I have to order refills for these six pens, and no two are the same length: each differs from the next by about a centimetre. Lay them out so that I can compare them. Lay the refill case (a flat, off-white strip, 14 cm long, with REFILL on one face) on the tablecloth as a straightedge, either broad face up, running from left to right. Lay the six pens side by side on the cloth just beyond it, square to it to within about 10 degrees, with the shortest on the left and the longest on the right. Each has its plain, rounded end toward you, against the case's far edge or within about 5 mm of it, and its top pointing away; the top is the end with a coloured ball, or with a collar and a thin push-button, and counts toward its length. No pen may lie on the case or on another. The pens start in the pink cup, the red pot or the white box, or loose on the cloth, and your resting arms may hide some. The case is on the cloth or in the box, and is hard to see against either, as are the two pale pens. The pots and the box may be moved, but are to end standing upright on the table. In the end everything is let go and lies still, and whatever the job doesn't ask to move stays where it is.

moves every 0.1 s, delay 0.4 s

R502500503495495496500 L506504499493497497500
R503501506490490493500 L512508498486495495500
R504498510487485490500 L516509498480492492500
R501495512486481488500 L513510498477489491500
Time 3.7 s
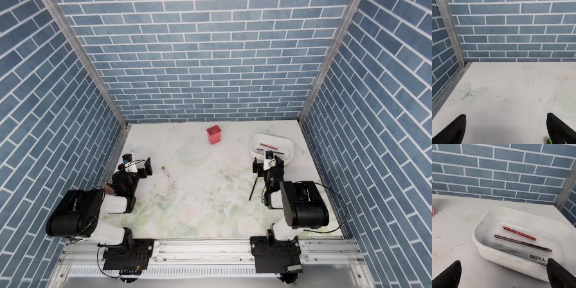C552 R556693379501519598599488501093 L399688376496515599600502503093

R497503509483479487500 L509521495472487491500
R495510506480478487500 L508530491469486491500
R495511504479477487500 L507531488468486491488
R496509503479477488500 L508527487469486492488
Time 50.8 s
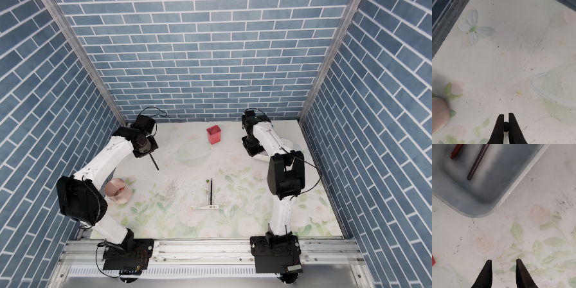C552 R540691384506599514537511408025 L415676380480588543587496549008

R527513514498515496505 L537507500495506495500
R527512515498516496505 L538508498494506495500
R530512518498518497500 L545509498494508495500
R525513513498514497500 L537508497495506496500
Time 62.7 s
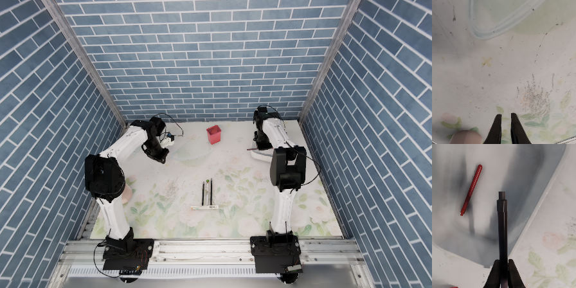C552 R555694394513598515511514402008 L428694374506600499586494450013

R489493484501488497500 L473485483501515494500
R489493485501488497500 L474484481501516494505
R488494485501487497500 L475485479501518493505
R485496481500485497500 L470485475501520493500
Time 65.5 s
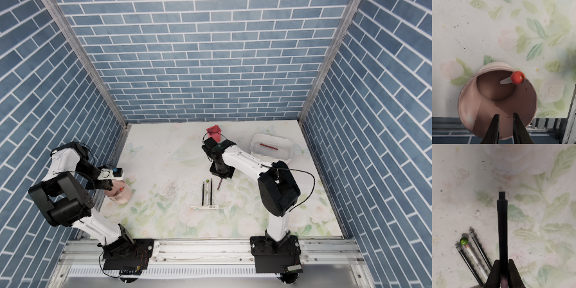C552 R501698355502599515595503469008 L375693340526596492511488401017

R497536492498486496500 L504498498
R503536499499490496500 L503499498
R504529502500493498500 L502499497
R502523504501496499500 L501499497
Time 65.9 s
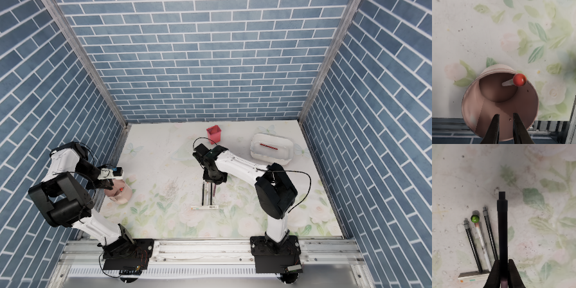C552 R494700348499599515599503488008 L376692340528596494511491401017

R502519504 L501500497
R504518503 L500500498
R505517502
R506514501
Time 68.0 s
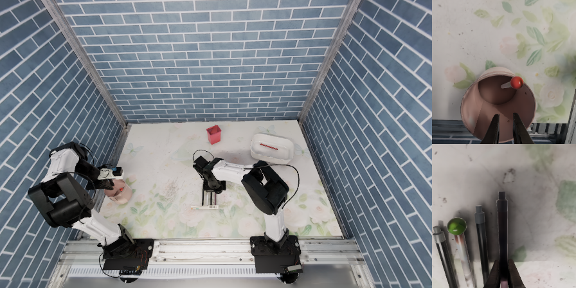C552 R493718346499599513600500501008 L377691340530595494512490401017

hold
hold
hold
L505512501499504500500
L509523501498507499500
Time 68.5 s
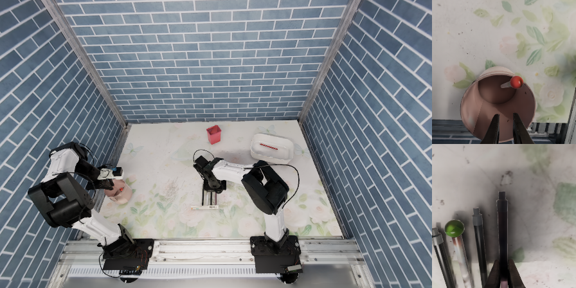C552 R493718347500599513600500501008 L377691340529595494512490401018

L509523501498507499500
L509525502499506500500
L507525503500504501500
L506524502
L505522504
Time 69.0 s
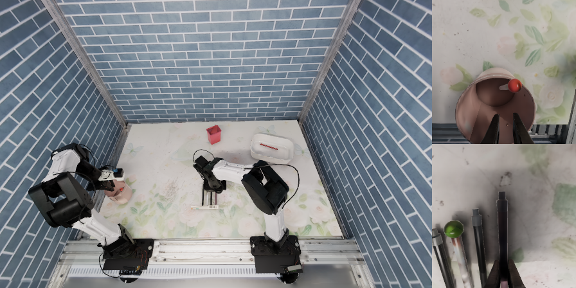C552 R493718347500599513600500501008 L378694339530595492509488401018

L504519505
L504518504
L504514504
L503513503
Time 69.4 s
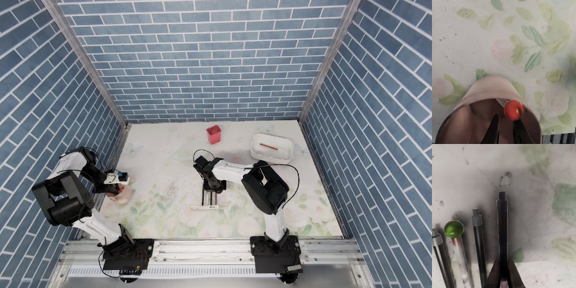C552 R493718347500599513600500501008 L380700338530595489506487401018

L504514503
L505515501
L506516501
L505513502
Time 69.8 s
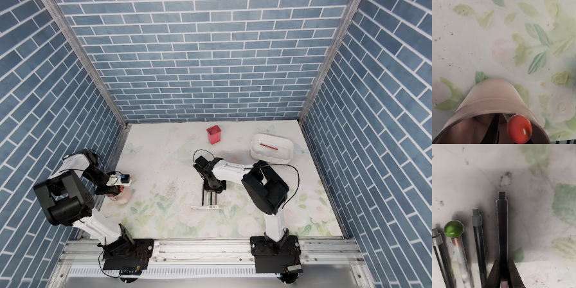C552 R493718347500599513600500501008 L381703338529595490505488401018

L504511503
L503508503
L503507502
L504507501
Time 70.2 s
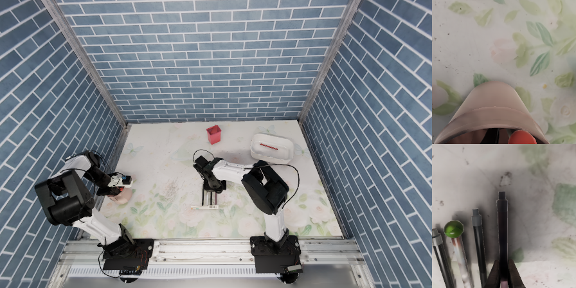C552 R493718347500599513600500501008 L381706338529595490504488401018

L504507501
L503505501
L502503501
hold
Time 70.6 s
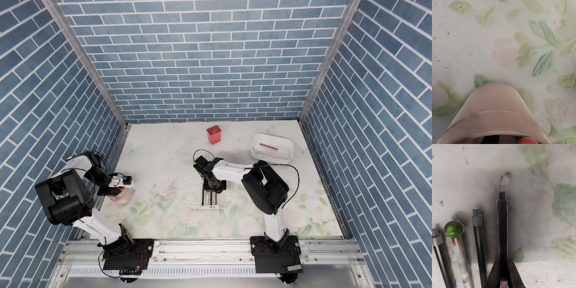C552 R493718347500599513600500501008 L381707338528595491504489401018

hold
hold
hold
R500501500 L500500500500500499495
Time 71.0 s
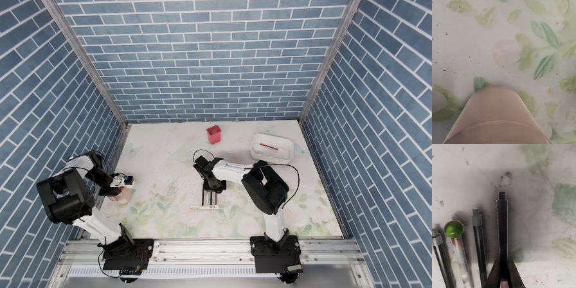C552 R493718347500599513600500501008 L382708339529595490505488401018

R500503500 L500500500500500499495
R500503500500500500509 L500500500500500499494
R501503499500500500509 L500499500500500499495
R501503499500500500507 L500499500501500500495
R501503499
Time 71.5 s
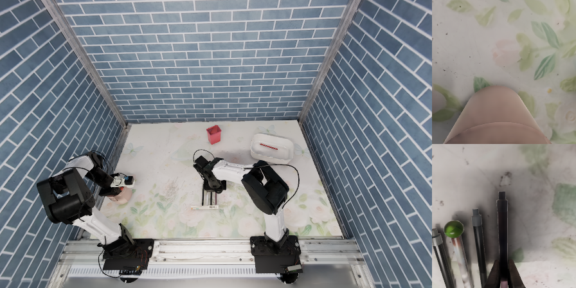C552 R493718347500599513600500501008 L382708339529595490505488401015

R501503499
R501503499
R500502500
R499491501 L499491500500499500500
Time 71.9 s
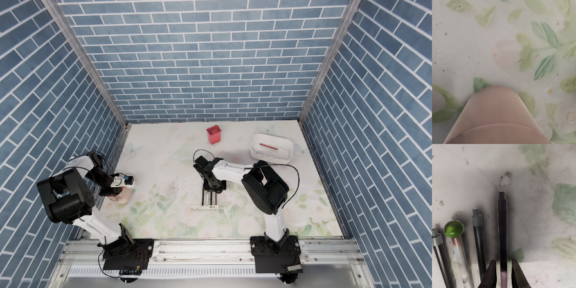C552 R493718347500599513600500501015 L382709339529595489505487401008

R499480501 L497484501
R500458502501496499500 L496472502500498500500
R500436504502492499500 L494462503501497501500
R510437513503487499500 L495458501502495502500
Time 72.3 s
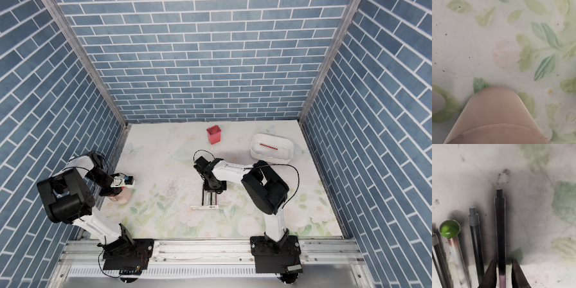C552 R494718346501599513600499501016 L382709339529595489505487401007

R524451518503485497500 L498458498504494502500
R537470520501483494500 L501459496504493502500
R541485522500483492500 L502460498506492502500
R536489525500481494500 L502461500507491503500
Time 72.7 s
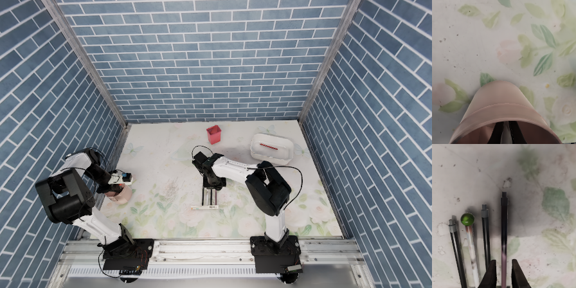C552 R493708348499599514600500505016 L381703341529595491506489401007

R533488529502480496500 L503462501509491504500
R521488522503484498500 L502471500507492503500
R520488523503483499500 L502471501508492503500
R522488526504483499500 L502470503509492503500
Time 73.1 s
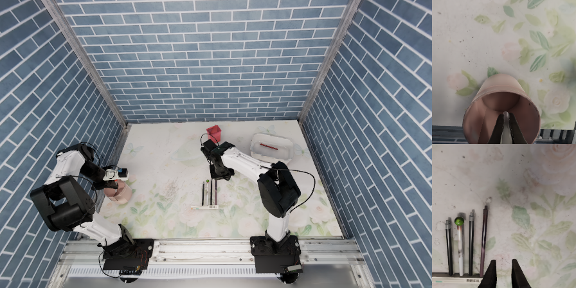C552 R502699354501599515599497515016 L381693341527596497510494401007

R526487531504482500500 L502465504511491505500
R519488527504486501500 L502469504509493504500
R517489527504485501500 L508475516506490502500
R516490528504483500500 L515482528502487499500
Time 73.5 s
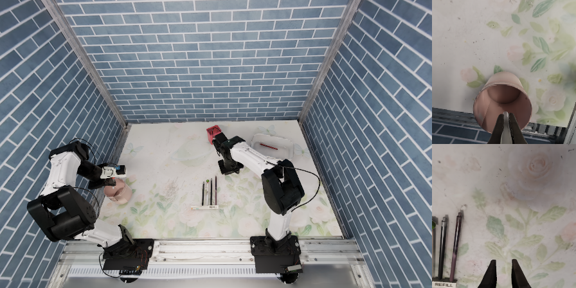C552 R513699361503599515595492530016 L382684341524597507517503401007

R521491532503482500500 L521484538501484497500
R517494528503485501500 L515488532500484497500
R518498528502484500500 L516491530500482497500
R519501528501483500500 L519492531499481497500
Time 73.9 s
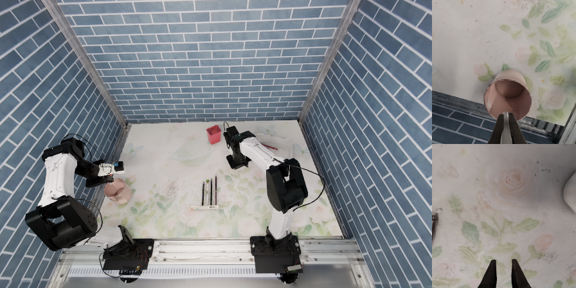C552 R523697369503598518591490541016 L383677343520597516524511403007

R522500533501481500500 L524491536499480497500
R515500527501485501500 L517492531500484498500
R516499527501485501505 L518495527499483498500
R517499528501483500505 L521497525498482498500
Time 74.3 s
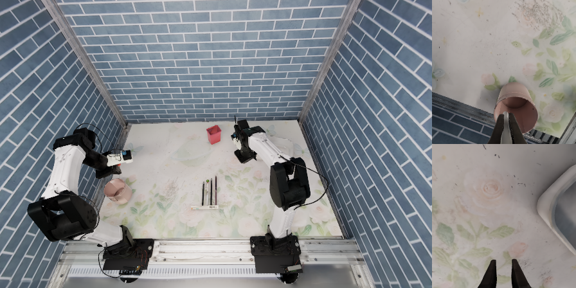C552 R532695376504598521585486551016 L391674351521597515535507407007

R521498533501482500500 L528498529497481498500
R517501525500486501500 L521498524498485499500
R518501523500485501500 L520499522498483499500
R518502523500483501500 L523500520497482499500
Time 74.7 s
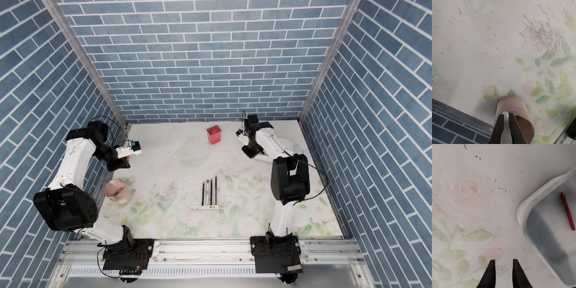C552 R541694384503597522578483561019 L399674357523596514547501412007

R522500530500481501500 L530502522496481499500
R516502523500485501500 L524501520498486500500
R518503522499485501500 L524502518498484501500
R518503522499484501500 L526502518497483501500
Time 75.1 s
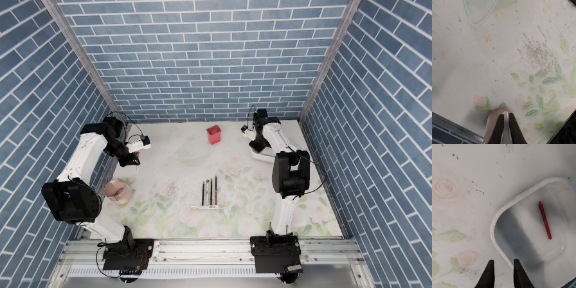C552 R550693392503597525570480569020 L408675362525596510558493419007

R521502530500482501500 L532504519496482501500
R515504522499485501500 L525503517498486501500
R516513517497486501500 L525505513497484502500
R515521517496485502500 L529506511496483502500
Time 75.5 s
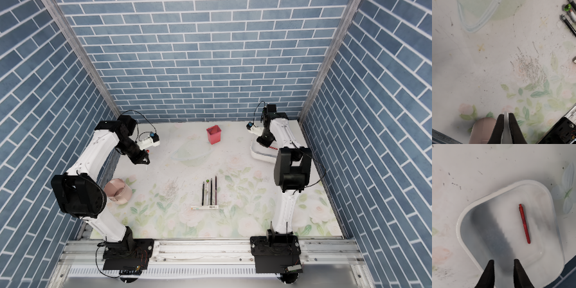C552 R559692400502596526560478577020 L418677364525597505567486427008

R517525522497484502500 L535507511495482503500
R510532516496487503500 L540511508494482503500
R504534506496491503500 L539512506494481504500
R496533502496494504500 L536511505494480504500
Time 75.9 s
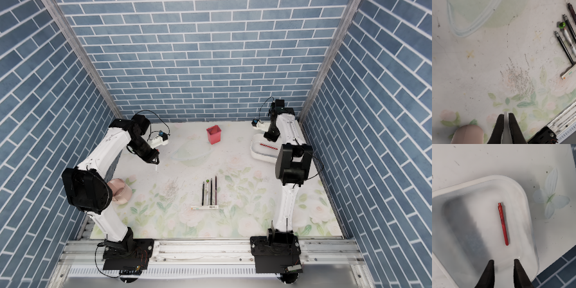C552 R568692408501596528550475583020 L428680365525597500575481437008

R493532502497495504500 L536512503494480506500
R492534504497496505500 L536513500494480507500
R492537503497497505500 L536514497494480507500
R492530502497498505500 L534516492494481508500
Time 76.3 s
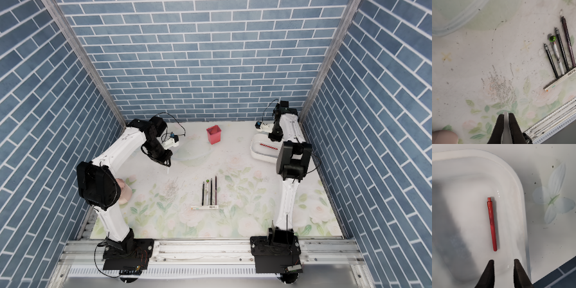C552 R574700412500597525542477588020 L441684363523597493583476450008

R492522502498498505500 L532517490494481510500
R493513503499499504500 L529516491495482510500
R493511502499499504500 L526518488495482512500
R493511501499499504500 L522519484494482513500
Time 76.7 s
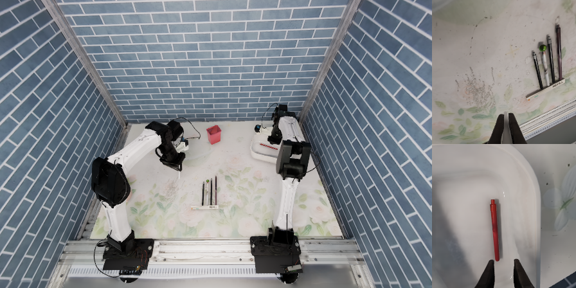C552 R574707412499597523540479589020 L454689359520597486591476465008

R493511501499499504500 L518518484495484513500
R493511500498499504500 L518519481494484514500
R495510499498499503500 L517521478494484515500
R497505499 L516519479494485515500
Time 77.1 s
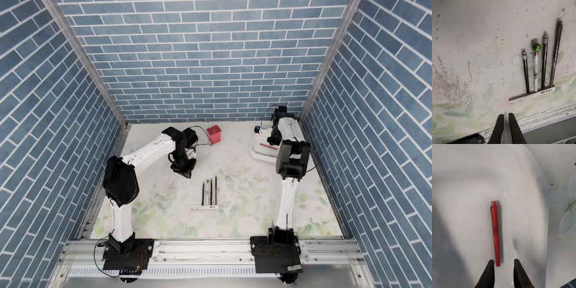C552 R574708412499597523540479589020 L464695351514597479596482480008

L509525487497489511500
R499497500 L502529496500492508500
R500497500 L498525502502495505500
R500497500 L498525506503496503500
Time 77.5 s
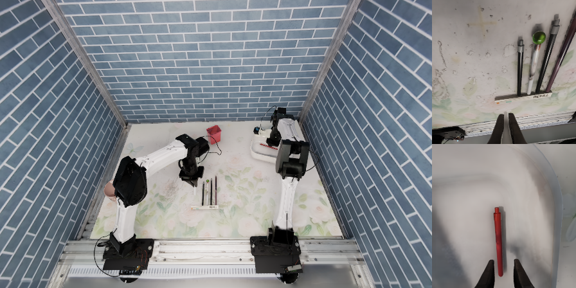C552 R572711412496598522540482590020 L471701343506596471599492493008

R500497500 L500524508503498502500
R500497500 L500520508503498502500
R500497500 L499519510503499502500
R500497500 L499517512503499502500
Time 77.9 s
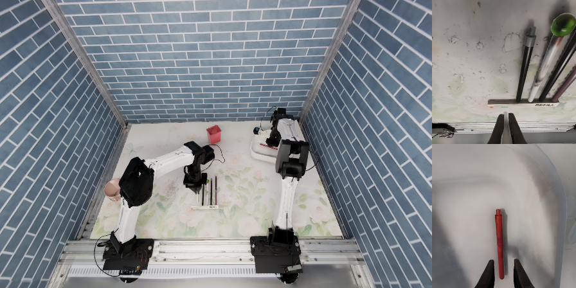C552 R572712412495598521540482590020 L472708338501595468600499500008

R500498500 L498514511503499502500
R500498500 L497514510503499503500
R500497501 L496514510503499503500
R500498501 L497514510503499503500
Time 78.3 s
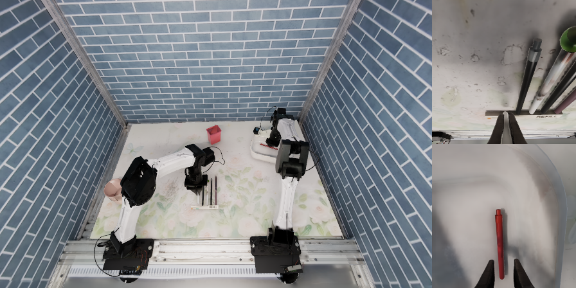C552 R572712412495598521540482590020 L473712339502595468600498500008

R500497501 L497514509503499502500
R500497501 L497515508503499502500
R500498501 L497514506503499502500
R501498501 L497512504503500503500
R501498501 L497510502503500503500
R501498501 L497508501504500503500
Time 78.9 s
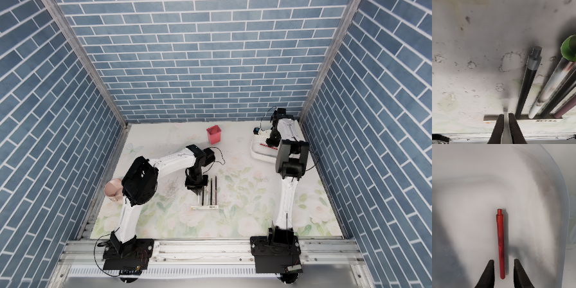C552 R572712412495598521540483590020 L473714339502595468600498501008

R501498501 L497508502504500503500
R501498501 L498506504504500503500
R501498501 L499503506505500502500
R501498501 L499502507505500502500
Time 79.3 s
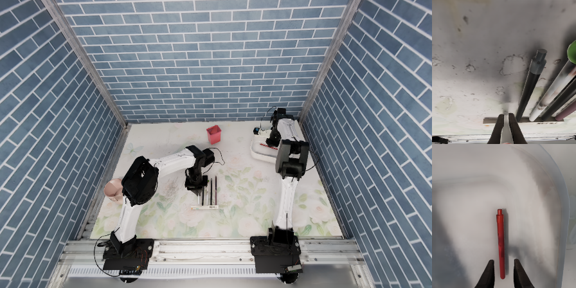C552 R572712412495598521540483590020 L473715339503594467600497501008

L499502507505500502500
L499502507505500502500
L499502507505500502500
L499502506504500502500
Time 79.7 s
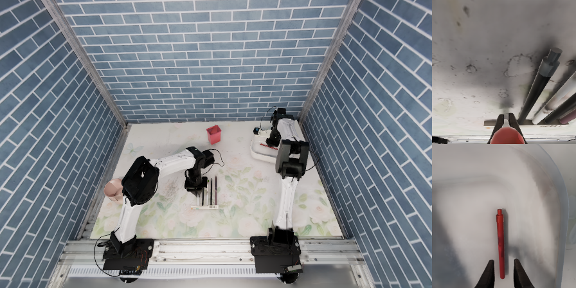C552 R572712412495598521540483590020 L472716338502594466600498502008

L499502506504500501500
L499501505503501501500
L500500504
L500499503
hold
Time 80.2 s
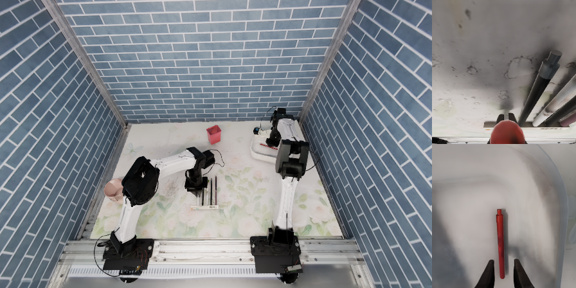C552 R572712412495598521540483590020 L472717338501595468600500502008

hold
hold
L501498500
L501498500
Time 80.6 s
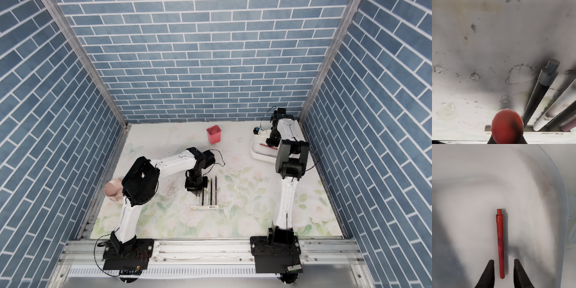C552 R572712412495598521540483590020 L472717339500596471600501502008

L501498499
L501499498
L501499497
L501499497
L501499497
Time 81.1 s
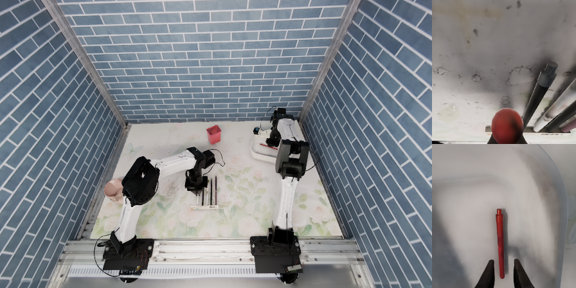C552 R572712412495598521540483590020 L472717340500596472600501502008

L501499497
L500499498
L500499498
L500500498
L499500497
L498500498
L498501498
L498501499
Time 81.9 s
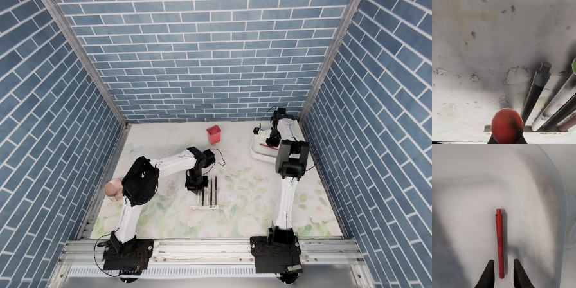C552 R572712412495598521540482590020 L472717340500596472600500501008

hold
hold
R499502501 L499501495
R499506501500499500500 L498501492
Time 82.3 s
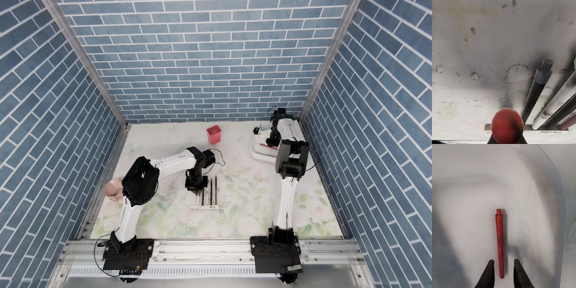C552 R572712412495598521540482590020 L472717340500596471600500501008

R499510501 L498501492
R499513500 L499500494
R499516498 L502497499
R498517496 L501497500
R498518495 L501497500
R499519496 L501497500
R498520495 L502497501
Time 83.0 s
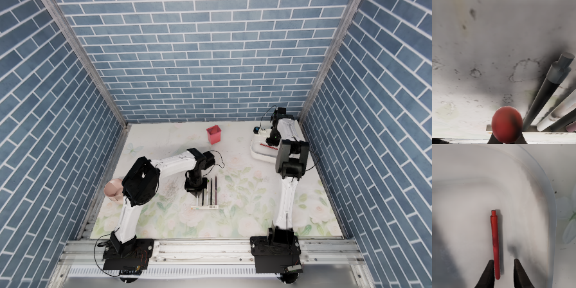C552 R572712414495597524539480590020 L471718338499595469600501501008

R498519495 L502497502
R498517495497500501500 L502497502
R498515495497500501500 L501499502
R498515495497500501500
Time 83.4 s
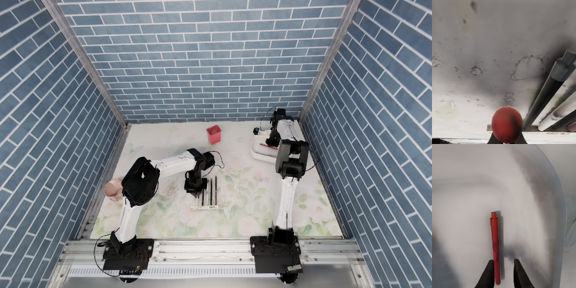C552 R572713414495597524539480590020 L471718337499595469600501501008

R498515494496500501500
R498515493496500501500
R498513494497500501500
R498512495497500501500
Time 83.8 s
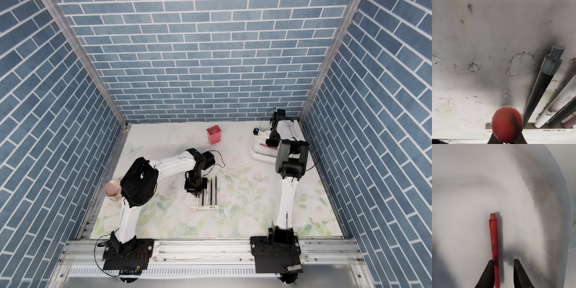C552 R572714414496597525539479590020 L472717337500595470600500501008

R499508498
R499504500
R499504500
R499504500
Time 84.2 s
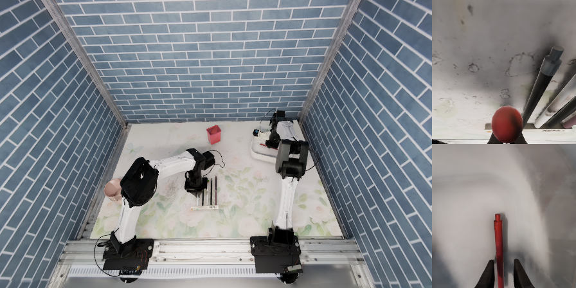C552 R572716413495597523539481590020 L472717337500596470600500501008

R499504500
R499504500
R499504500
R499503500
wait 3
R500500501 L499502500
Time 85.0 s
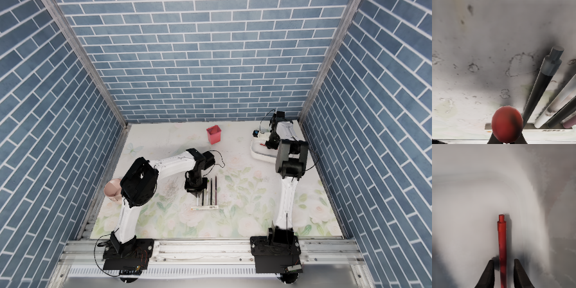C552 R572717412495597522539482590020 L472717337500596470600500501008

L499503500
R500501501500500500486 L500503500500500500508
R500500500500500500486 L500503500500500500508
R500500500500500500493 L500503499500500500506
L499503499
L499503499
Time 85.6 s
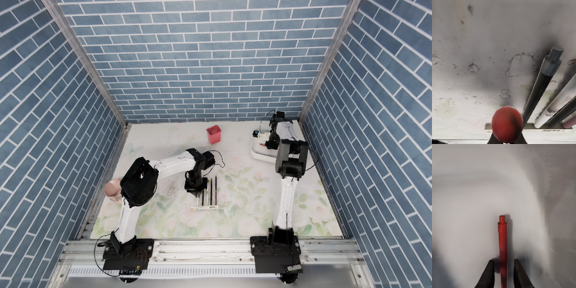C552 R572718413495597522539482590016 L472717337500596470600500501008

hold
R501492500 L500491501
R501485499 L500480500
R501474499 L488464502502500500500
